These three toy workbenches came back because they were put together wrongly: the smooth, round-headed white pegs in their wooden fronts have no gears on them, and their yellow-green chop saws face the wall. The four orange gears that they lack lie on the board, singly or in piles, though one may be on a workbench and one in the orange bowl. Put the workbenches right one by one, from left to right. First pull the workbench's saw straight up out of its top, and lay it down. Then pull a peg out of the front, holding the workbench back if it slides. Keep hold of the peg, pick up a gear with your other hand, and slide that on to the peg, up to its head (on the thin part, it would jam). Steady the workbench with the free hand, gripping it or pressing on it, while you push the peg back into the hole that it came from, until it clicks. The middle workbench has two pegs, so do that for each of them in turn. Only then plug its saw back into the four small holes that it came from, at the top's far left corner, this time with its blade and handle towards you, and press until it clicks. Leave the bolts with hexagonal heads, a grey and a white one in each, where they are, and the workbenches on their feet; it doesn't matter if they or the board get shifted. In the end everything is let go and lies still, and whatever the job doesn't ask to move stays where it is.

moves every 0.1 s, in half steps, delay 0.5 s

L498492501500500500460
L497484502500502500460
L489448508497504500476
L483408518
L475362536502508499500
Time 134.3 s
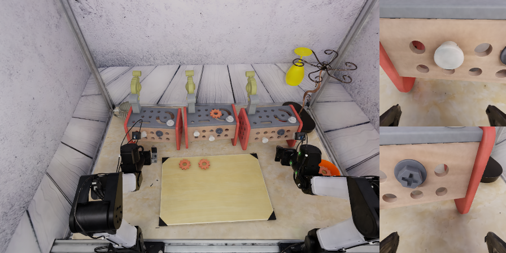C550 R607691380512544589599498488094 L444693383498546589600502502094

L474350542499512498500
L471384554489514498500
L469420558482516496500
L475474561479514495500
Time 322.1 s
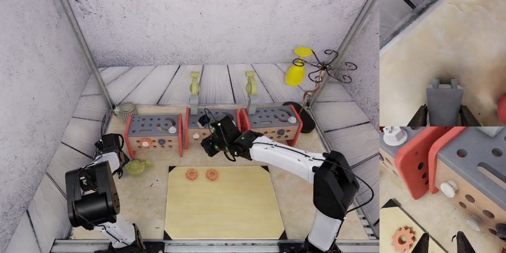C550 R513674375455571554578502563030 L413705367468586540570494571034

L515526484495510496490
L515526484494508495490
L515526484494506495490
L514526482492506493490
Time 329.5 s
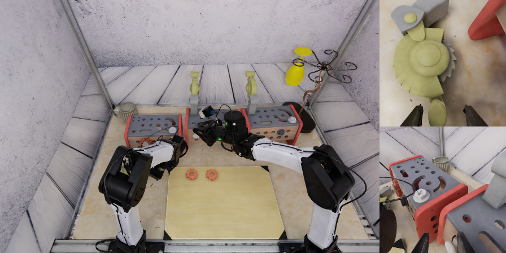C550 R504664386421531552557509581030 L451704361439576521527495596045

L495508494
L498504497
hold
hold
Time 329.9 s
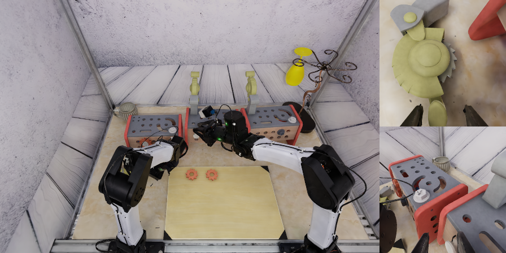C550 R504664386421531552557509581030 L450704361438576521527495596045

hold
hold
R498498501 L500498500500502500460
L500500500500502500460
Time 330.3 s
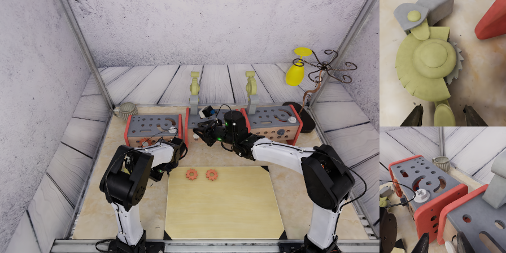C550 R504664386421531552557509581030 L449706360437575519527497596045

R491496502503496500500 L500500500500500500478
R487494502504494502500 L500498500500500500484
R478490504505492504500 L500498500500500500484
R472488506506490505500 L500498500500500500484
R463486507509488506500 L500486500496504501490
R460492507509486506500 L499476498494508502490
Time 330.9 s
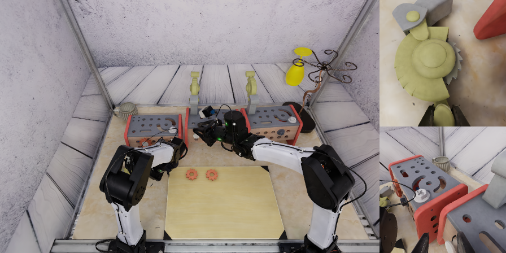C550 R504664386421531552557509581030 L449706360437575520527497596017

R455496503510484507500 L492444496485520506490
R451494501510484507500 L484414495479530508490
R447490499513482508500 L471370491471548514490
R444486499514480509500 L459342488464560519490
R442486499516478511500 L453328487455574526490
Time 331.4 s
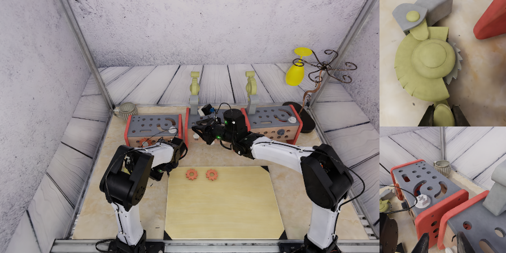C550 R502661387419529552556508582030 L449706360437575519528498596018

R438486496516478511500 L448324491446580535490
R438490494517478510500 L456330505439586542490
R440490492517478510500 L462336516437590546490
R452492493514482509500 L471348529434590549490
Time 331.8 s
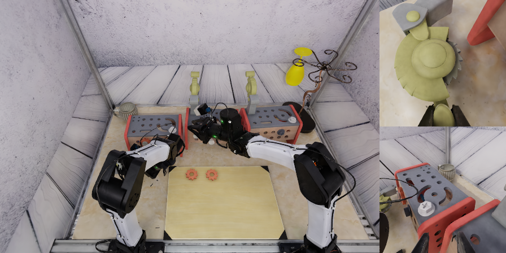C550 R497661388416525548551507585030 L447696359438576521542510590018

R464494495513484508500 L478356534434588552490
R476498495509488506500 L485368536435586553490
R479500495508492504500 L489388538432584556490
R483502498505494504500 L490408530429580558490
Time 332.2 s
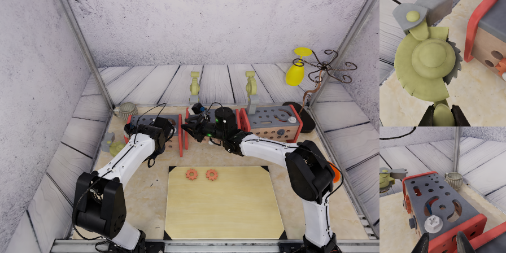C550 R490659388412519543544504590030 L440671360437573527568534565018

R483504498504494502500 L492414526429578558490
R484506499504494502500 L493416518431576558490
R484506499504494502500 L494418512434574559490
R486508498503494500500 L496424508434570559490
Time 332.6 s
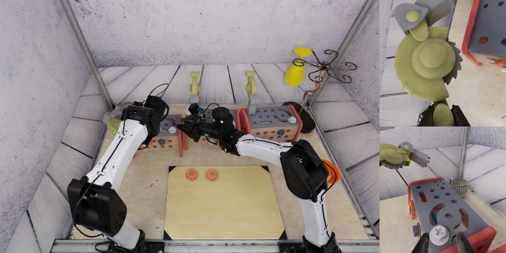C550 R487658387409515539540502592030 L438649366435568534575563518018

R490506497 L498428507436566558490
R496500498 L501444514445556551490
R500494500 L502458519457546542490
R501496502 L504480529473532527490
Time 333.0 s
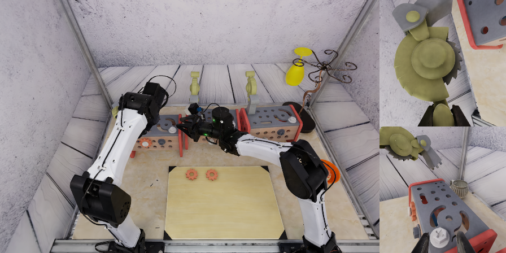C550 R486657388409514538539501592030 L437638369431563537553578466018

L507494540488520517490
L508504551500512507490
L509508556510506503490
L508510554513504500490
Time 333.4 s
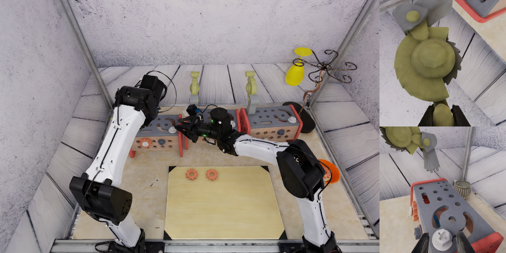C550 R484659387408514536537500593030 L435630370427556539514568428018

L504512552514502499490
L502508546515500496490
L503504540515498496490
L505496531516500495490
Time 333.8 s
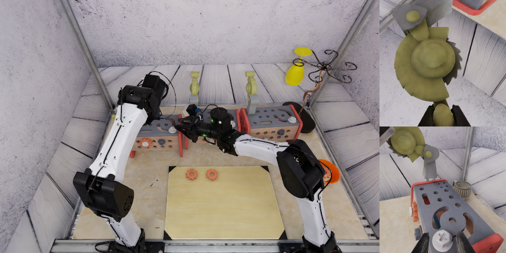C550 R484658387408513536536500593030 L435632373426555539503559420018

L505490524516500495490
L503486518516500495490
L504486515515498496490
L504486512515498496490
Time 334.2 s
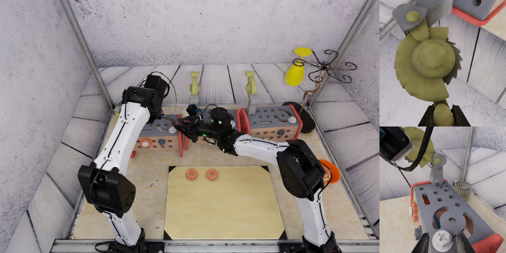C550 R484658387408513536536500593030 L436635378426555539501559419018

L504486512514498495490
L504486512514498495490
L503488508512498496490
L502488506510500497490
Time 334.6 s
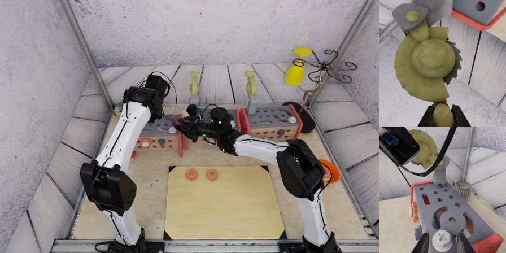C550 R484658387408513536536500593030 L436636380426555540500559419018

L502490503506500498490
L500492500
L500494497
L500494497
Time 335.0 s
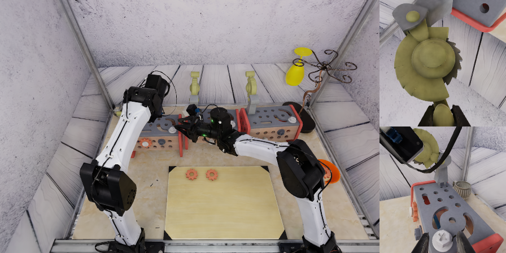C550 R484658387408513536536500593030 L436636381427554541501562421018

L500494497
L500496497
hold
L499500496
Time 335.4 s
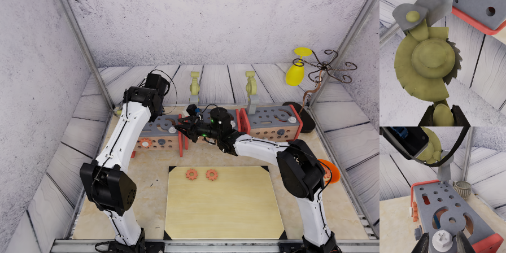C550 R484658387408513536536500593030 L436635382427553542502564423018

hold
hold
hold
hold
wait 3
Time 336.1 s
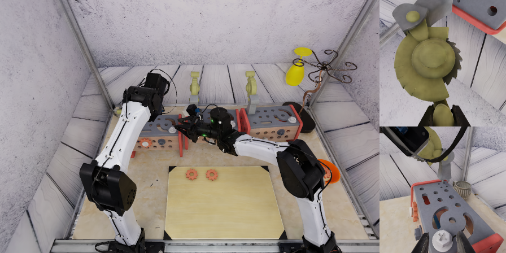C550 R484658387408513536536500593030 L436635382427553543502564423018

L500500500
L500502500
L502506499
L500510497
L500514497
L502520499
L502520503
L504520505
L505516506
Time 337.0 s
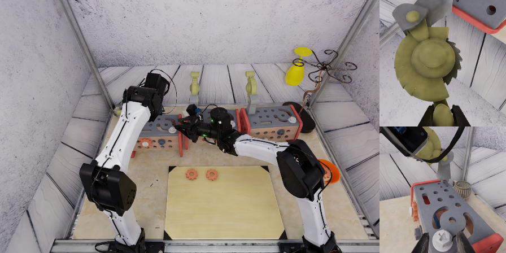C550 R484658387408514536536500593030 L436635382427553542502564423018

L504514505
L504512505
L504512505
L504510505
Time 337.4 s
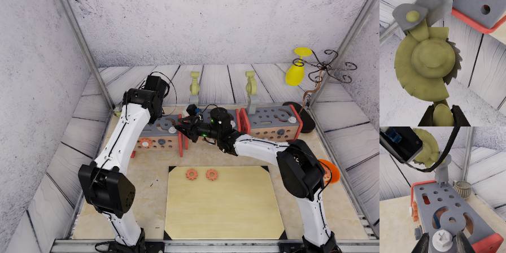C550 R484658387408514536536500593030 L436637381427554542502563422018

L504510505
L504510505
L504508505
L504508505
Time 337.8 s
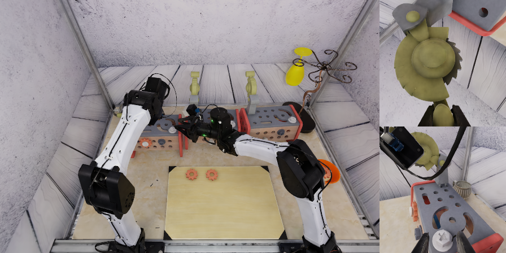C550 R484658387408514536536500593030 L436638381427554542502563422018

L504506505
L502506503
L501504502
hold
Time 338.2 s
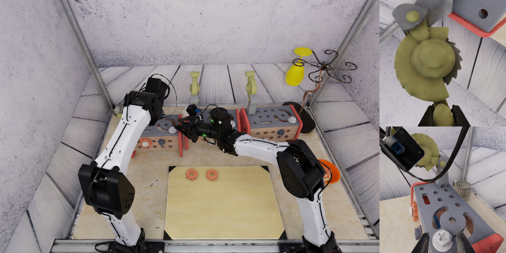C550 R484658387408514536536500593030 L436639381427554542502563422018

hold
hold
hold
hold
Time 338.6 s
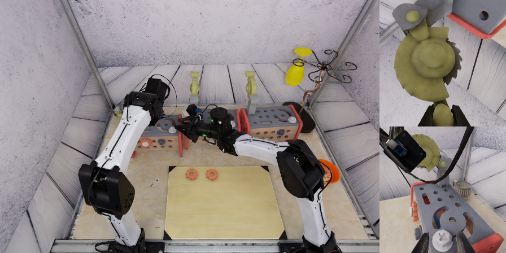C550 R484658387408514536536500593030 L436639382427553542502564423018

L500502500
L500506500499498498490
L502510499
L505526496489500498490
L505540494482502499490
L509562486466506498490
L512584476452510496490
L515602466438514494490
L519620458427516492490
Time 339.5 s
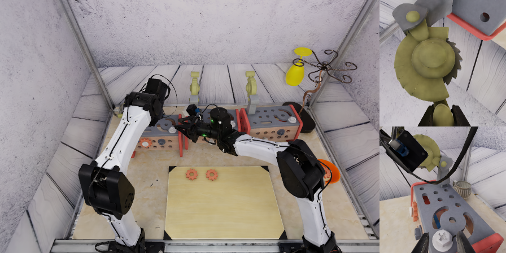C550 R484658387408514536536500593030 L436640382427553542503565424018

L519624456424518492490
L521628452421518491490
L519610461432516493490
L518592474445514493490
L513558490466508495490
L508532501483504498490
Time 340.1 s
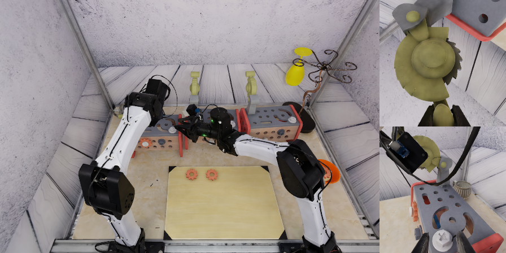C550 R484658387408514536536500593030 L436640381427554542504565424018

L506520505492502499490
L504508509500500500490
L502506509500500500490
L502504509502498499490
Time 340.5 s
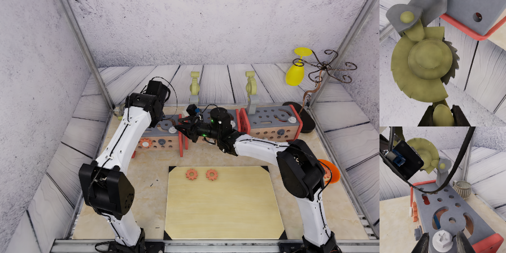C550 R484658387408514536536500593030 L436641380427554541503562422018

L500502510503498500490
L501502512
L501500512
L503502510
L503502510
L500500510
L500502510
L500502510
L503502510
L502502509
L502502509
L499500506
L501500504
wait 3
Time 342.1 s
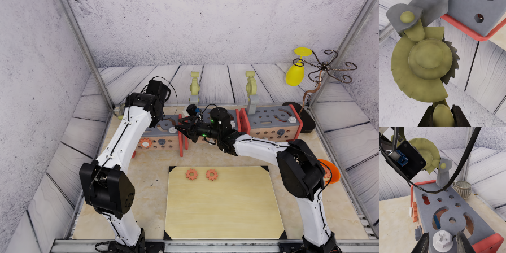C550 R484658387408514536536500593030 L436641381426554541503563422018

hold
hold
hold
hold
